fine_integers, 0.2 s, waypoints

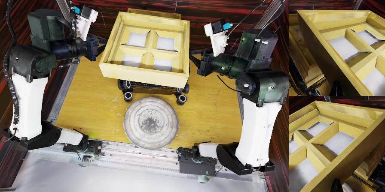R 245 -153 510, 59 71 -37, 65 -70 -30, 0. L 271 127 511, 62 -69 -37, -62 -72 30, 0. Camera -132 -25 914, 46 3 -89, 8 -100 1
24463,-15295,51008,-21004,-5845,-12109,0,27063,12694,51080,21164,-5513,12367,0

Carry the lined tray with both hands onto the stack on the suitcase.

28405,-12892,51854,-19534,-6247,-12015,0,29377,9371,52008,19448,-6382,11842,0
